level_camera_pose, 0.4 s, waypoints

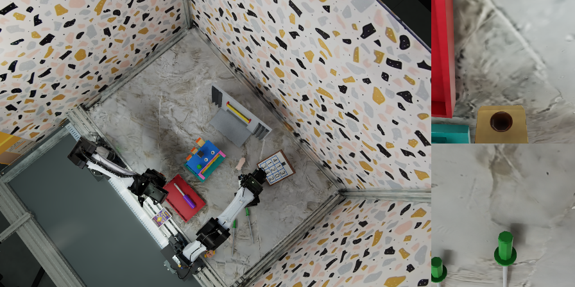R 146 1431 -64, 7 91 -41, 98 1 18, 35. L -254 1418 67, 20 95 26, -81 1 59, 25. Camera 1508, 0 99 16, 100 0 0
R537858234507591459598501518035 L436855267520595526419501559025

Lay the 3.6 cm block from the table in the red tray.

R537858234507591459598501518036 L444855248521595525419502559000
